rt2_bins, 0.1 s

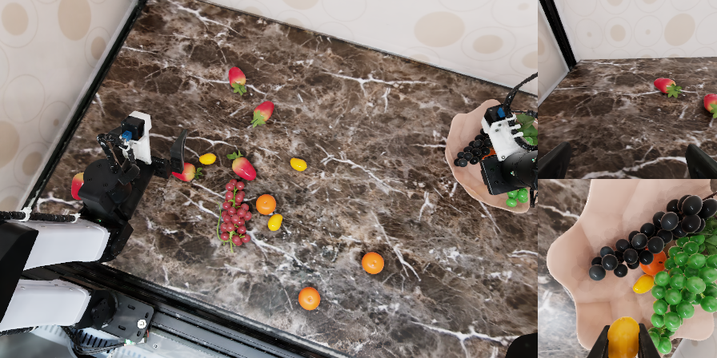R 494 -335 113, 33 -9 -94, 51 -82 26, 22. L 363 317 106, 97 7 -23, 6 -100 -7, 94. Camera 156 14 748, 27 9 -96, 33 -94 0

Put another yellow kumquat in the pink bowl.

0 128 128 128 128 128 128 206 128 128 128 128 128 128 0
